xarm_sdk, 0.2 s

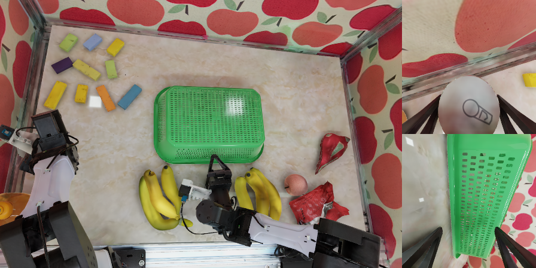R 262 0 49, 92 5 -40, 39 7 92, 88. L 324 508 42, 22 62 -75, 94 -35 -2, 89. Camera 149 194 849, 26 -19 -95, -5 -98 19
right.set_servo_cartesian([261.5, 0.3, 48.8, 113.4, 2.6, 94.1])
right.set_gripper_position(837)
left.set_servo_cartesian([323.9, 507.6, 42.3, -178.8, -41.1, 68.7])
left.set_gripper_position(847)

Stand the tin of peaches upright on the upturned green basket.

right.set_servo_cartesian([265.3, -13.3, 60.7, 109.1, 1.2, 88.5])
right.set_gripper_position(850)
left.set_gripper_position(850)
